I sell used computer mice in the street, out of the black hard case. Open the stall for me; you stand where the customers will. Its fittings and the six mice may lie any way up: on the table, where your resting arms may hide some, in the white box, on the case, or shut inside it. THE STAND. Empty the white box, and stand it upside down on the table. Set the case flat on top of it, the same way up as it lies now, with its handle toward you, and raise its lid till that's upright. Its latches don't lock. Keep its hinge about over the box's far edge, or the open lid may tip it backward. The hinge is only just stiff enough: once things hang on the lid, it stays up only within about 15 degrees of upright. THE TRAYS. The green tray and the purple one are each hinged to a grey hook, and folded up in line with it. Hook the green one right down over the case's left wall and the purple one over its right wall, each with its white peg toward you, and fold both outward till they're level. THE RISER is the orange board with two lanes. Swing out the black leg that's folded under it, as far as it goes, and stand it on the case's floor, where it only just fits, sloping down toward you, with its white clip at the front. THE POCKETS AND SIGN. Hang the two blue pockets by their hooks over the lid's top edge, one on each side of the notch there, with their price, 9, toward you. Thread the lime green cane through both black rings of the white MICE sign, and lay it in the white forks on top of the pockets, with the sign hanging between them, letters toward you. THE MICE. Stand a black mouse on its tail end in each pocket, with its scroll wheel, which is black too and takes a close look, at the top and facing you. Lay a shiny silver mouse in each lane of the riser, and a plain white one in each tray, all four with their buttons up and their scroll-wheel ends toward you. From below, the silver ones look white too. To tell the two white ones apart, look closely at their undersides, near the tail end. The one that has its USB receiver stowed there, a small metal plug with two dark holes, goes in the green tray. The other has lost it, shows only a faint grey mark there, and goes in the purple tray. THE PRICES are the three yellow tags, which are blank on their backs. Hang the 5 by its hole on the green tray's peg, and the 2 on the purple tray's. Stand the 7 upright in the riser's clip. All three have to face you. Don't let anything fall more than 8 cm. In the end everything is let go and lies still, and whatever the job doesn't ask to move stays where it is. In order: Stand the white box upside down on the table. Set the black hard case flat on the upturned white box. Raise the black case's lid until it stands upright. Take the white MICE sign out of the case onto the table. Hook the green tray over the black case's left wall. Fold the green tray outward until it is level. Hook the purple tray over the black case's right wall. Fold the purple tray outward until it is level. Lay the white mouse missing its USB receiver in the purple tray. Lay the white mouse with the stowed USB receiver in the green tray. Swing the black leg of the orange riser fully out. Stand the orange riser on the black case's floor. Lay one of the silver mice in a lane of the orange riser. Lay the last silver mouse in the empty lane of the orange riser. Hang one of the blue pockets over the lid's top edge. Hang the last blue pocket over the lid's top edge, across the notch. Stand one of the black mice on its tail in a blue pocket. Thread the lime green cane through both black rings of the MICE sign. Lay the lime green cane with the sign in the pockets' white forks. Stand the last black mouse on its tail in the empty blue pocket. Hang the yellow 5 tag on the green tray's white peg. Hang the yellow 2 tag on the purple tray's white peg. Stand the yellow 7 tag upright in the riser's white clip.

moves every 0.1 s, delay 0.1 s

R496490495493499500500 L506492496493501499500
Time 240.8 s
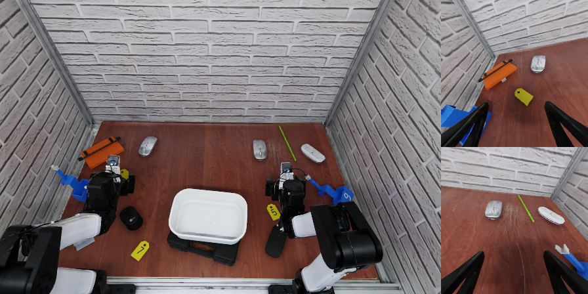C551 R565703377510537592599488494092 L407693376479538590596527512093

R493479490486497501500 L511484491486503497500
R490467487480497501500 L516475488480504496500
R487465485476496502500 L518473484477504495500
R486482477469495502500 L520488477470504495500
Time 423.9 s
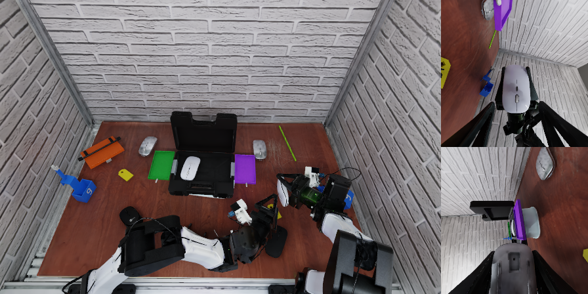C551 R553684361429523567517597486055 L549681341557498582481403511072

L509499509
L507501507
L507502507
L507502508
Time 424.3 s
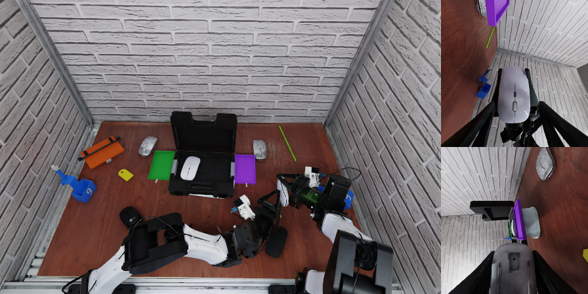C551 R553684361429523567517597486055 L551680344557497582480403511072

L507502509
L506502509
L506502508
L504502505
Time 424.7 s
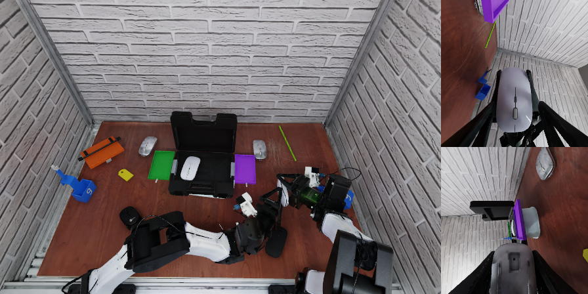C551 R553684361429523567517597486055 L553680346557497582480403511072

L503501503
L502502502
L501501502
L501501502
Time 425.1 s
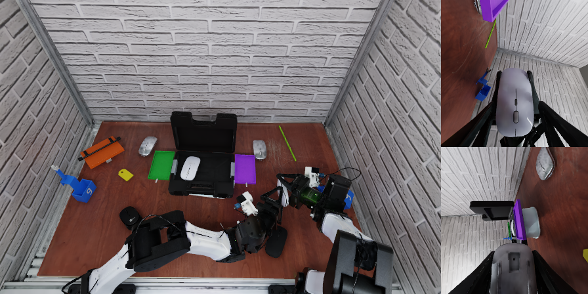C551 R553684361429523567517597486055 L553680347558497582480403511072

L501501502
hold
hold
hold
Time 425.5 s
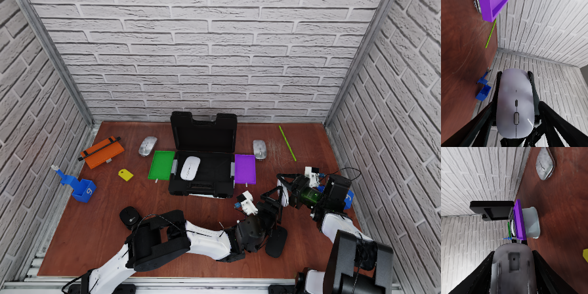C551 R553684361429523567518597486055 L553680347558498581481402511072

hold
hold
L500500500501499500477
L500500500501499500477
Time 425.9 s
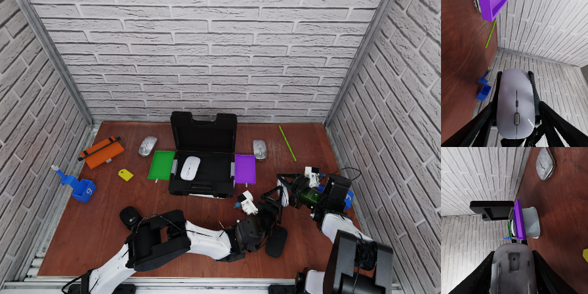C551 R553684361429523567518597486055 L554680347558498581481402511068

L500499500501499500486
L499498500500499500494
L499498500500499500494
L499498500500500500494
L500499499500500500504
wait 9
R500500500500500501517
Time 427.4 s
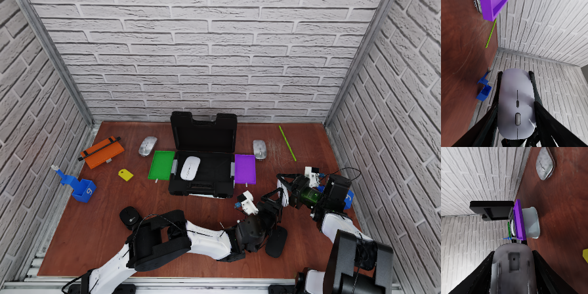C551 R553684361429523567518597486055 L554681347558498581482402511056

R500500500500500501517
R500500500500500500513
L500497500
L499496500
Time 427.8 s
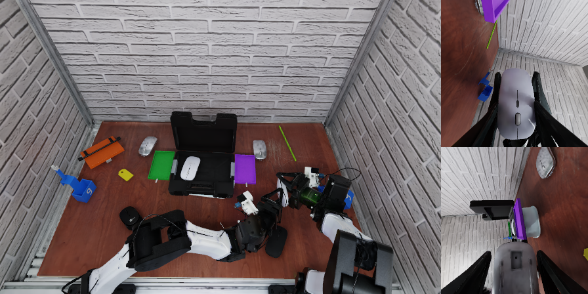C551 R552684361429522566517597485071 L554681347558499581483402511056

L500496500
R507498495 L500496500
R514496489 L500496500
R522492479502499498500 L497496504501500505500
R527486473504498495500 L495496508502501512500
R520484476505496495500 L495496508502501513500
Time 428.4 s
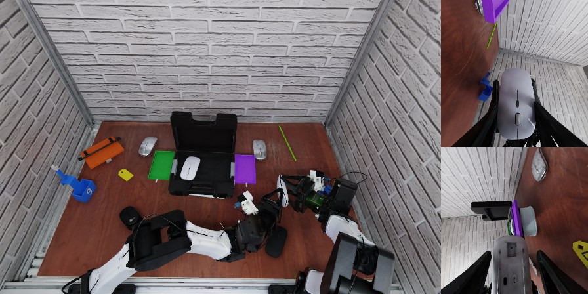C551 R558684357430523568517597484071 L554682348558500581485402511056

R509484480508493491500 L492492512502501517500
R499489481510491488500 L491490513502502520500
R498488483512491484500 L491492513503503524500
R500486485514492482500 L491493514503503527500
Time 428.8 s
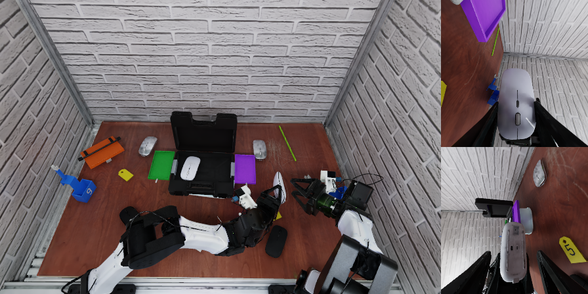C551 R563681353430525567527596492071 L552682351558508581501400509056

R502484487516492480521 L491494514503503528500
R502484487516492479521 L491494514503503528500
R503485488516493479511 L490494513503504528500
R503486488515493478500 L489494513503503529500
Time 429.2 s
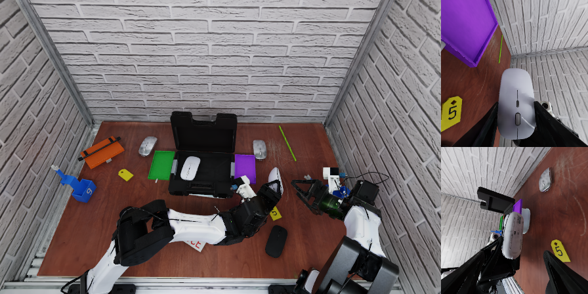C551 R565677350430528566544589509091 L549682356556521580527404507056

R503486488515493478500 L488494514502503529500
R504486488515493478500 L487494514502503529500
R504486488515494478500 L485494513502503529500
R504487487514494478500 L483495513502503529500
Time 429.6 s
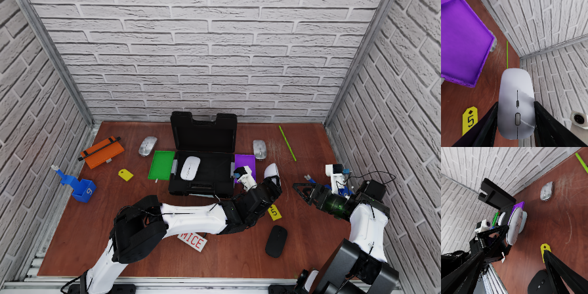C551 R567674348432531566560576526091 L547682360550534580551414504056

R503486487514494478500 L483496513502503530500
R504486488514493478500 L482497513502503530500
R503486488514493478500 L481501514502502531500
R503486488514493478500 L479508515502501532500
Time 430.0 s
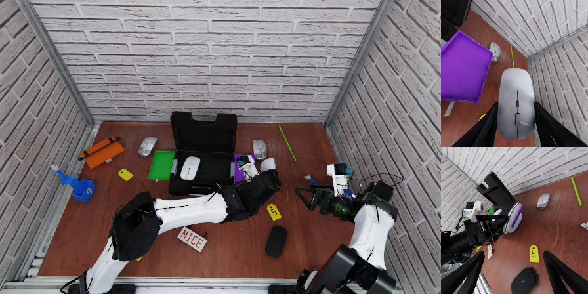C551 R569670346435535568572556540091 L545678365543543579570429500056

R502486487514494478500 L478516516502501534500
R503485487514494478500 L477524516501500535500
R503486488514493479500 L475527516501500536500
R503485488513493479500 L473525516501500536500
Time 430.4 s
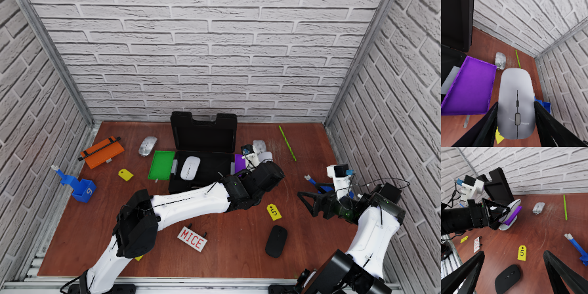C551 R571667344439537570579532552091 L541676369534550580585448497056

R502486488513493479500 L471522516502500536500
R501487488512494481500 L470519515502500533500
R499489489509495485500 L474518512501499527500
R497492491505497491500 L476518509501499523500
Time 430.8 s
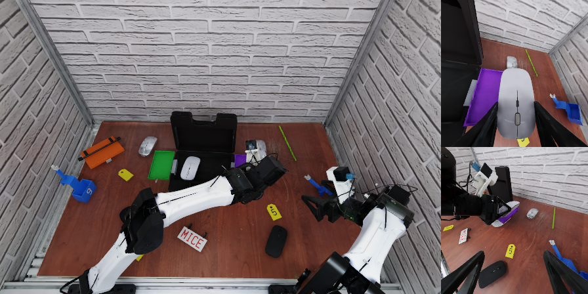C551 R573664342443539572580508559091 L536678373521556580596472494056

R496494493501498496500 L479517508501499519500
R496495495 L480517507501499517500
R497495495 L481516508501498515500
R497495496 L481516508501498515500
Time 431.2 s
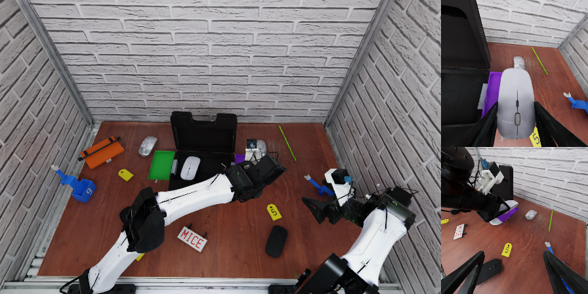C551 R573663341443539572579500562091 L532680374515558580599485492056

R497495496 L482516508501498514500
R498496496 L483517508501498514500
R498498497 L485516506500498512500
R498499498 L487516505500497510500
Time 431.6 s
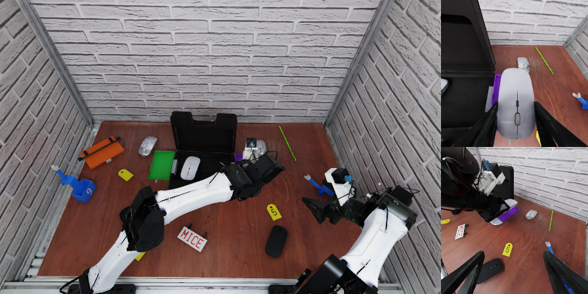C551 R573662340443540572579501561091 L530680376511558581599493492056

L489515504500497508500
L491514504500497507500
L491513504500497506500
L491512504500497506500
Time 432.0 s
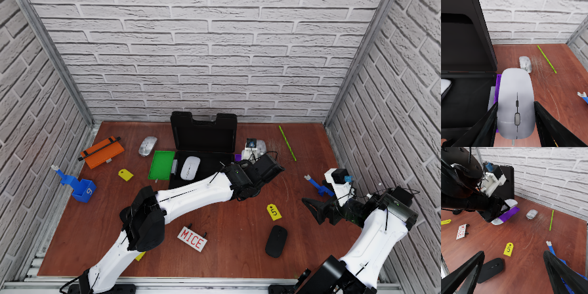C551 R572662340443540572579502561091 L529681376509558581600495492056

L493510503500498505500
L495506502500498503500
L497501501
hold
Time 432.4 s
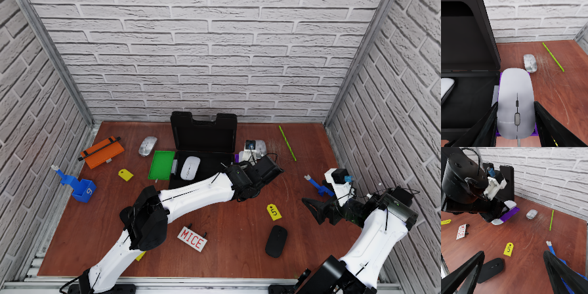C551 R572662340443540572579502561091 L527684377505559581600500494056

hold
L501498500
L501498500
L501498500
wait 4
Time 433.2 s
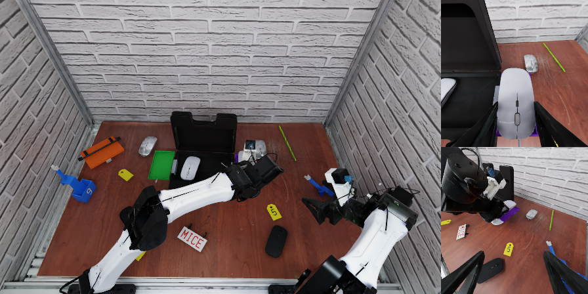C551 R573662340443540572579502561091 L526684377504559581600501494056

L501505500499501499500
L501510500498501498500
L502513500498501497500
L502515499497501497500
L503514499497501497500
L503512499498501497500
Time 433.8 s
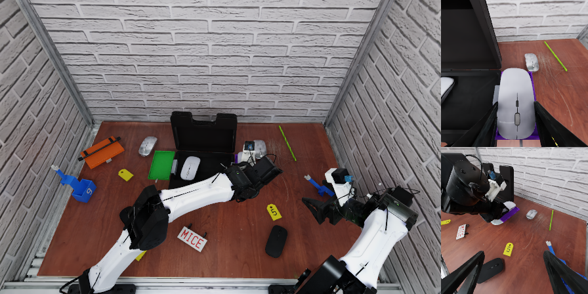C551 R573662340443540572579502561091 L526686377504559580600500494056

L503515498498501497500
L502517498
L503514498
L503509499
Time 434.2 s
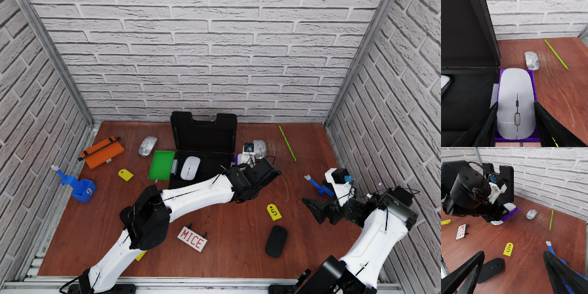C551 R573662340443540572579502561091 L526689377505560580600500494056

L503507499
L502508498
L502508498
L501508498
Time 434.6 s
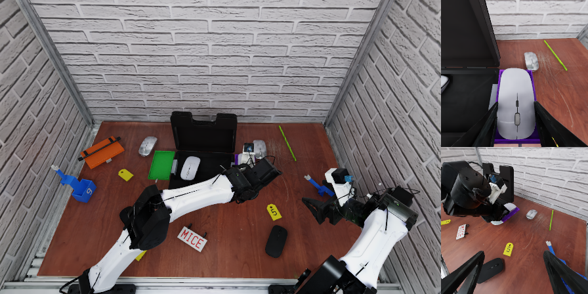C551 R573662340443540572579502561091 L527689378505560580600499494056

L501506498
L501503499
hold
hold
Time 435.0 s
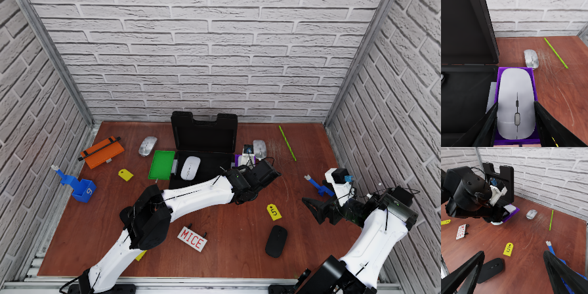C551 R573662340443540572579502561091 L527691377506561579600498494056

hold
hold
L500499499500500501514
L500499499500500501513
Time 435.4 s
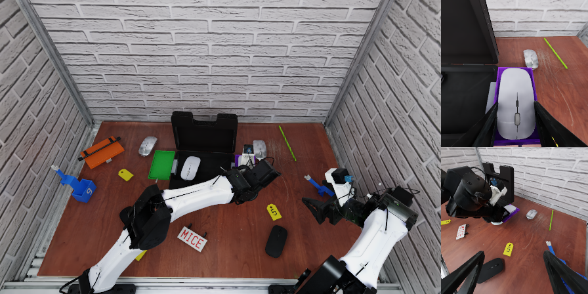C551 R573662340443540572579502561091 L527691377507561579600497494057

L500499499500500501510
hold
hold
hold
L499494494
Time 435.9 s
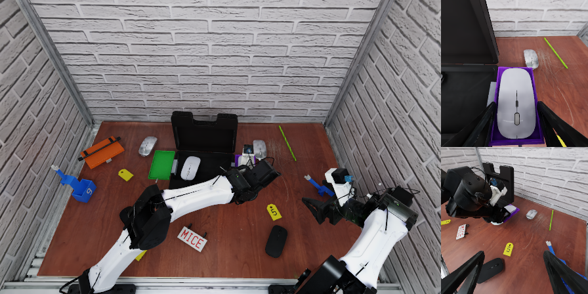C551 R573662340443540572579502561091 L527691377506561579600498494068

L499490489
L493480479499501500500
L488469471499501500500
L475468478495503500500
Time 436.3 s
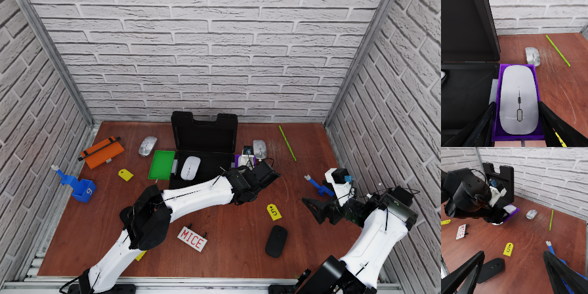C551 R573662340443540572579502561091 L525691375505563578600500494068

L465471491493505500500
L460482502491505501500
L455494509489506504500
L456500509488508505500
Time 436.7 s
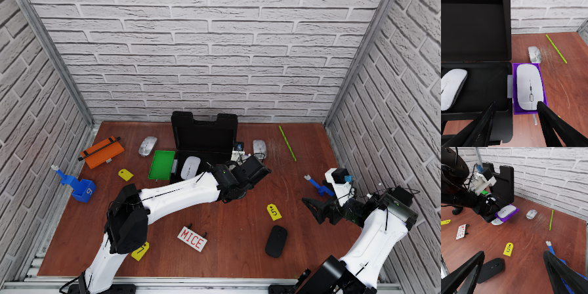C551 R573662340443540572579502561091 L516683372508567574600498492068

L461502504489509505500
L462500501489510504500
L462499501490510502500
L464499501491510502500
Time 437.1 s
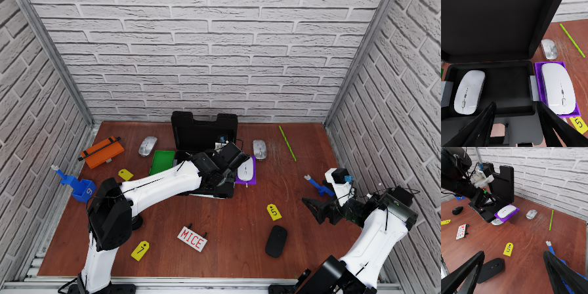C551 R573662340443540572579502561091 L502684375507575565599501488068

L462501502491509502500
L464502502492510502500
L466503500492509502500
L477501498494508502500
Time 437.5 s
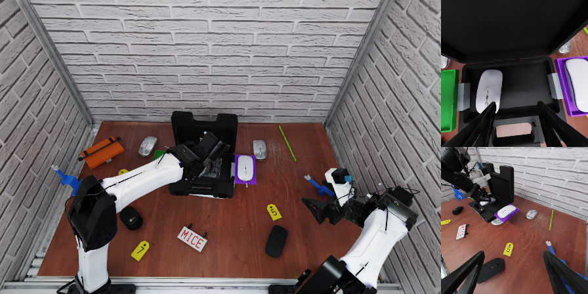C551 R573662340443540572579502561091 L489685378508581558599501484068

L482499497495508501500
L485500496496508501500
L483500496496507501500
L483499498497505500500
